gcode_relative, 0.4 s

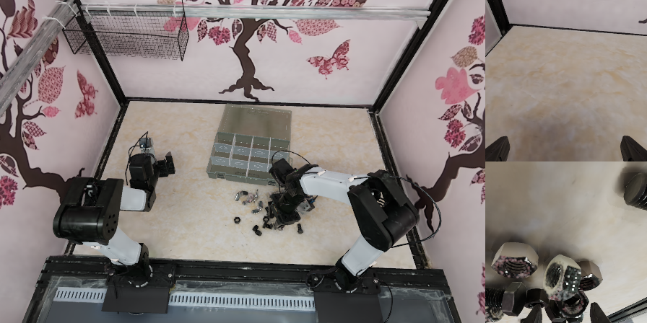R 176 -104 34, -20 30 -93, -93 -36 8, 36. L 387 321 93, 91 10 -39, 12 -99 1, 88. Camera -161 0 897, 55 1 -83, 3 -100 0

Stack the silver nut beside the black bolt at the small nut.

T1 G91 G1 X0.2 Y0.6 Z0.3 A0.3 B0.0 C0.0 S35.7
